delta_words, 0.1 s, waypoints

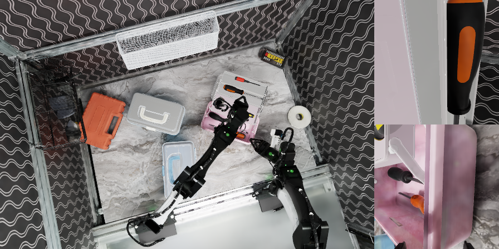R 330 1173 119, -56 57 59, 60 78 -19, 47. L 261 1120 309, 38 46 80, 20 -89 42, 47. Camera 1246, 0 98 17, 100 0 0

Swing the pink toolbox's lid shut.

R left 4 away 10 tipaway 1 close 1 L right 2 down 4 away 8 tipaway 0 close 1
